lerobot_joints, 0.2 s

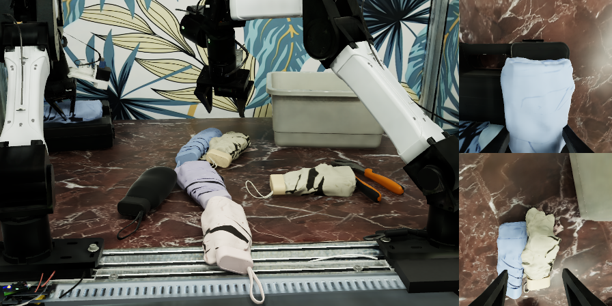R joints 40 139 134 -68 19 56, 446 2 110, 40 -8 -91, -30 -95 -5, 68. L joints 9 143 139 -77 10 88, 513 358 88, 16 -14 -98, -97 -19 -13, 48. Camera -663 61 416, 94 -6 -35, -6 -100 0
{"right_j1.pos": 40.1, "right_j2.pos": 139.3, "right_j3.pos": 134.2, "right_j4.pos": -68.3, "right_j5.pos": 19.0, "right_j6.pos": 55.6, "right_grip.pos": 73, "left_j1.pos": 8.6, "left_j2.pos": 142.8, "left_j3.pos": 138.7, "left_j4.pos": -77.3, "left_j5.pos": 10.1, "left_j6.pos": 87.5, "left_grip.pos": 51}

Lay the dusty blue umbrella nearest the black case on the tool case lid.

{"right_j1.pos": 40.2, "right_j2.pos": 139.7, "right_j3.pos": 133.4, "right_j4.pos": -68.3, "right_j5.pos": 22.5, "right_j6.pos": 57.6, "right_grip.pos": 74, "left_j1.pos": 8.5, "left_j2.pos": 144.0, "left_j3.pos": 141.1, "left_j4.pos": -78.6, "left_j5.pos": 12.3, "left_j6.pos": 88.3, "left_grip.pos": 5}
